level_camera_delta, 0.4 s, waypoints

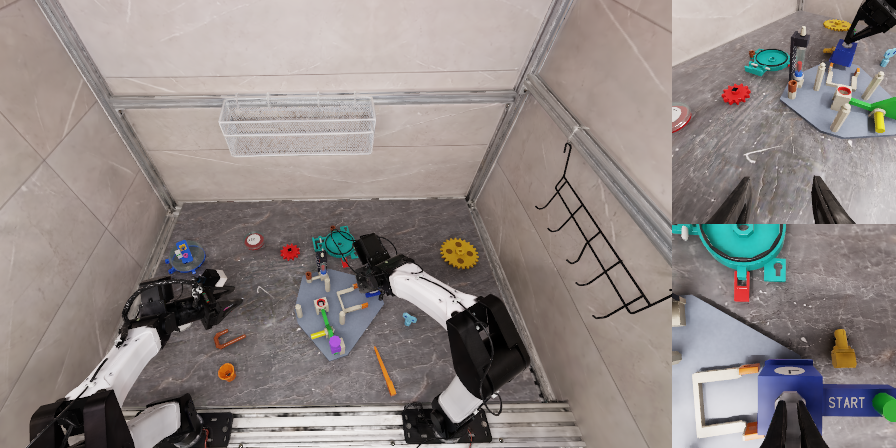R 97 805 461, -3 88 47, 97 -9 21, 9. L -276 761 383, 72 43 55, 61 -1 -79, 41. Camera 896, -1 77 64, 100 1 0

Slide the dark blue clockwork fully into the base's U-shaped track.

R504512491492487509491 L500500500500500500499
